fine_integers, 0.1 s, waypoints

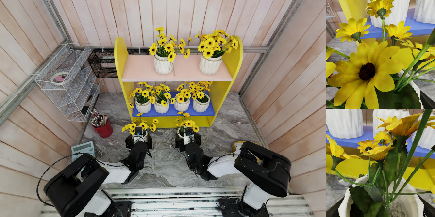R 333 -69 113, 97 11 -23, 13 -99 8, 88. L 333 182 105, 95 7 -30, 4 -100 -9, 90. Camera -50 61 802, 63 -1 -77, -2 -100 0
33341,-6877,11333,-24405,-2437,-19326,8789,33323,18180,10465,-24532,293,-18014,8968

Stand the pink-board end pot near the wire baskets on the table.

35078,-6220,10200,-23338,-1256,-20162,4660,35191,17859,9973,-23975,-722,-19406,4930
